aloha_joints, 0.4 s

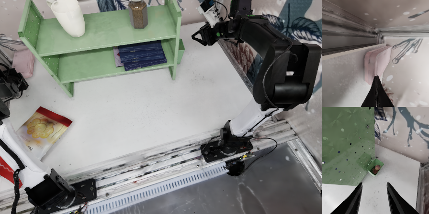R joints -16 88 70 -25 -38 -30, 427 -324 224, 72 43 -55, 51 -86 -1, 50. L joints 21 138 89 20 12 -84, 602 494 40, 87 10 -48, 48 6 88, 2. Camera -126 7 714, 47 -15 -87, -29 -96 0
[0.362, 2.407, 1.554, 0.356, 0.217, -1.460, 0.02, -0.273, 1.537, 1.218, -0.438, -0.669, -0.530, 0.54]

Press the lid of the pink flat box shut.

[0.359, 2.453, 1.567, 0.357, 0.216, -1.461, 0.03, -0.273, 1.537, 1.218, -0.438, -0.669, -0.530, 0.54]
